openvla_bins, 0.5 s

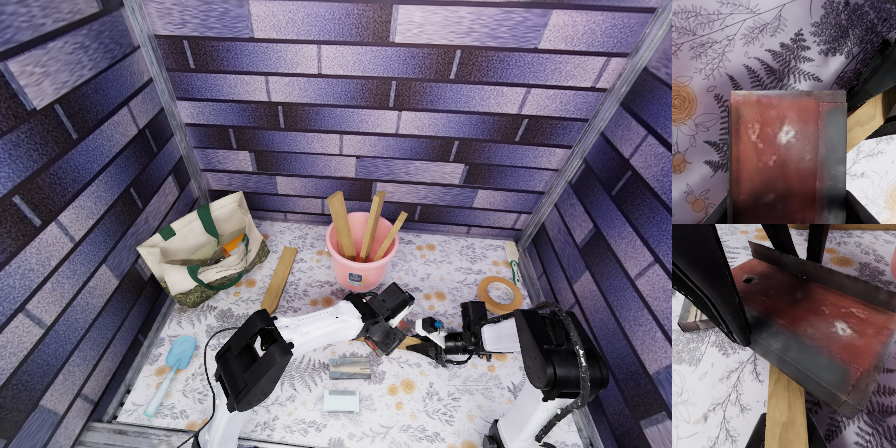R 207 330 882, -89 17 42, 20 -70 69, 18. L 135 295 857, 34 45 83, 64 54 -55, 62. Camera 885, 1 -70 -71

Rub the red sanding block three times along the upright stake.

128 128 128 128 128 128 0 84 122 134 128 128 130 117
